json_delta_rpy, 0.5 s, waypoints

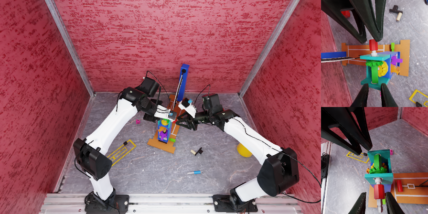R 324 -40 242, 20 84 -51, 93 -32 -16, 28. L 331 50 271, 24 -48 -84, -84 33 -42, 18. Camera -127 61 893, 64 -1 -77, 0 -100 1

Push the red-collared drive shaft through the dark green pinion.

{"right": {"position": {"x": 6.9, "y": 13.2, "z": -15.7}, "rotation": {"roll": -1.4, "pitch": -1.0, "yaw": -0.5}}, "left": {"grip": 0.19}}
